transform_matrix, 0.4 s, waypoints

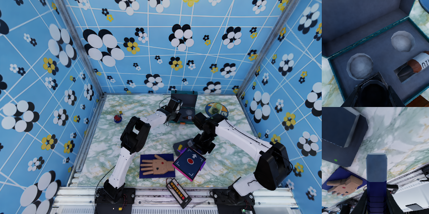R 191 -135 124, -19 15 -97, -66 -75 1, 25. L 496 -37 50, 56 -37 -74, -56 -83 0, 42. Camera -119 67 883, 64 0 -77, 1 -100 0
right matrix: 0.727 -0.660 -0.191 0.191 -0.641 -0.752 0.154 -0.135 -0.245 0.010 -0.969 0.124; gripper: 0.025
left matrix: 0.612 -0.561 0.558 0.496 -0.417 -0.828 -0.375 -0.037 0.672 -0.004 -0.741 0.050; gripper: 0.042

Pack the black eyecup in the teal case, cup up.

right matrix: 0.727 -0.659 -0.190 0.191 -0.641 -0.752 0.155 -0.135 -0.245 0.009 -0.970 0.125; gripper: 0.000
left matrix: 0.609 -0.561 0.560 0.497 -0.416 -0.828 -0.376 -0.037 0.675 -0.004 -0.738 0.046; gripper: 0.035
